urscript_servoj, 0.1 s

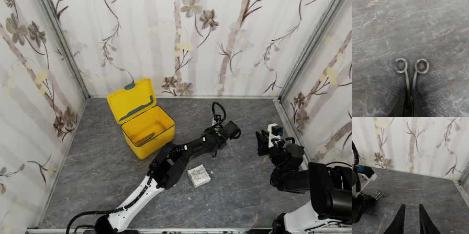R joints -10 88 18 64 -23 -4, 384 -304 146, 97 23 -12, 23 -97 3, 23. L joints -51 154 131 -37 -27 -39, 455 -127 14, 66 -6 -75, -9 -100 0, 11. Camera -137 79 879, 64 -1 -77, -1 -100 1
servoj([-0.1790, 1.5439, 0.3083, 1.1166, -0.4058, -0.0778]) # right
rq_move(194) # right
servoj([-0.8822, 2.6813, 2.2948, -0.6485, -0.4735, -0.6867]) # left
rq_move(225) # left

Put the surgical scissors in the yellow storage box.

rq_move(196) # right
servoj([-0.8759, 2.6320, 2.3815, -0.8017, -0.4427, -0.6550]) # left
rq_move(255) # left
